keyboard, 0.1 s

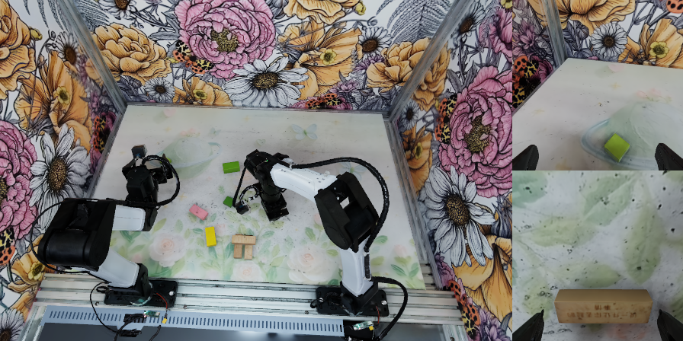R 54 866 386, 1 100 -1, -39 1 92, 92. L -346 777 511, -23 24 94, 97 4 23, 93. Camera 897, 1 85 52, 100 -1 0

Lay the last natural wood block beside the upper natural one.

R> d1 f1
